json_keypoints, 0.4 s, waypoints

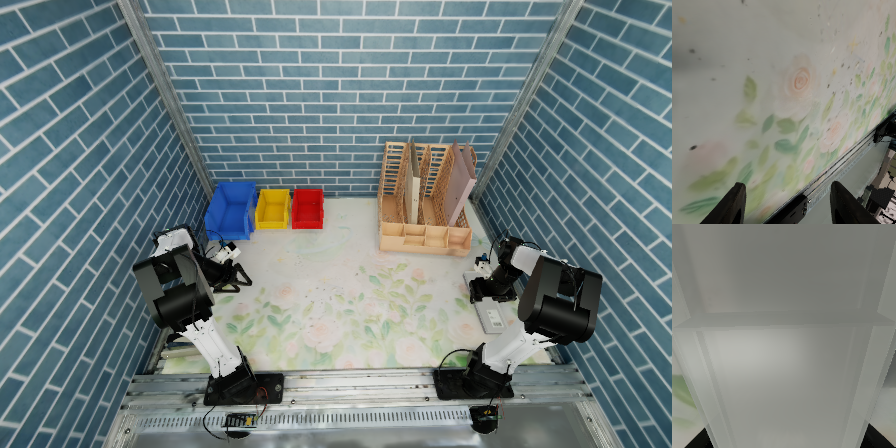R 231 -419 27, -1 -1 -100, -1 -100 1, 69. L 255 339 102, -1 -64 -77, 0 -77 64, 53. Camera -165 75 848, 67 -2 -75, -2 -100 1
{"right": {"points": [233.0, -418.0, 146.8, 231.8, -374.9, 26.3, 231.1, -463.8, 27.3]}, "left": {"points": [256.8, 416.4, 194.4, 255.1, 311.3, 125.9, 255.0, 367.1, 79.1]}}

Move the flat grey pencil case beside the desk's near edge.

{"right": {"points": [233.7, -419.0, 145.8, 233.6, -377.8, 25.7, 233.3, -460.9, 25.9]}, "left": {"points": [256.9, 416.2, 194.6, 255.1, 311.4, 125.9, 255.0, 366.6, 79.6]}}
